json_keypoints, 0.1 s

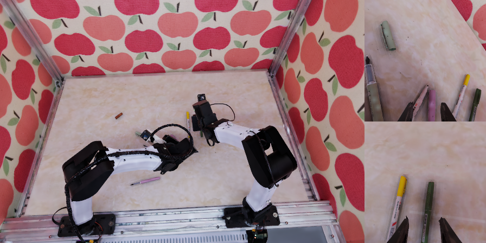R 408 -149 72, 70 6 -71, 10 -100 1, 38. L 307 16 73, 80 16 -58, 53 -64 55, 32. Camera -137 -44 913, 53 -2 -84, -5 -100 -1
{"right": {"points": [324.1, -156.4, 157.3, 405.1, -120.2, 71.4, 410.8, -178.1, 72.0]}, "left": {"points": [211.2, -3.3, 142.5, 320.9, -1.3, 87.2, 293.1, 32.4, 58.2]}}

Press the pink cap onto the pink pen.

{"right": {"points": [318.6, -228.5, 158.2, 381.2, -170.9, 70.3, 402.8, -213.7, 70.6]}, "left": {"points": [226.7, -53.1, 137.1, 320.3, -36.3, 59.5, 289.9, 3.3, 48.4]}}
